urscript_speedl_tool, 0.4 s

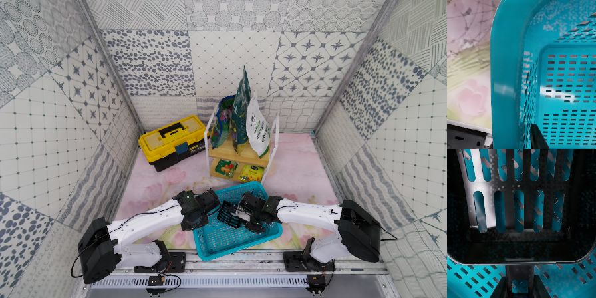R 130 848 263, -20 98 10, 39 -2 92, 21. L -107 792 245, -6 99 13, 96 2 28, 23. Camera 878, 1 77 63, 100 -2 0

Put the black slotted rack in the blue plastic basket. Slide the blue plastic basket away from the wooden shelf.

speedl(in_tool([-0.013, -0.002, 0.011, 0.01, -0.05, 0.00]), a=5) # right
rq_move(214) # right
speedl(in_tool([0.000, 0.000, 0.000, 0.00, 0.00, 0.00]), a=5) # left
rq_move(206) # left
